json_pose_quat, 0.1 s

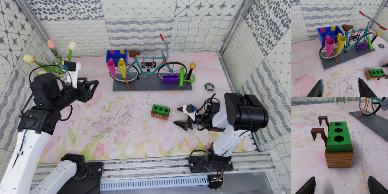R 245 -185 36, 35 89 -29, 93 -37 0, 74. L 288 206 319, 79 -47 -39, -45 -88 16, 49. Camera -117 2 858, 51 -2 -86, -5 -100 -1
{"right": {"position": [0.245, -0.185, 0.036], "rotation": [0.335, -0.663, -0.452, -0.493], "gripper": 0.074}, "left": {"position": [0.288, 0.206, 0.319], "rotation": [0.193, 0.819, -0.151, 0.519], "gripper": 0.049}}

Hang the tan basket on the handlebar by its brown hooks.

{"right": {"position": [0.245, -0.183, 0.039], "rotation": [0.344, -0.652, -0.454, -0.499]}, "left": {"gripper": 0.050}}
